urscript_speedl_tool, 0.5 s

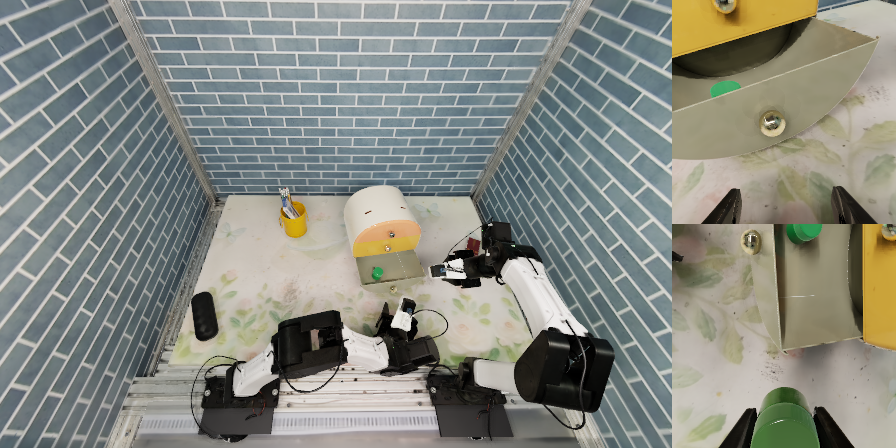R 333 724 416, -39 85 35, -11 -42 90, 33. L 191 821 341, 14 34 93, 97 15 -20, 55. Camera 881, 1 77 64, 100 -1 0

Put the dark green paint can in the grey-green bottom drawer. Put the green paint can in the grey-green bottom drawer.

speedl(in_tool([0.094, 0.065, 0.038, 0.08, -0.16, -0.08]), a=5) # right
rq_move(203) # right
speedl(in_tool([-0.013, 0.007, 0.025, 0.06, 0.11, -0.07]), a=5) # left
rq_move(94) # left
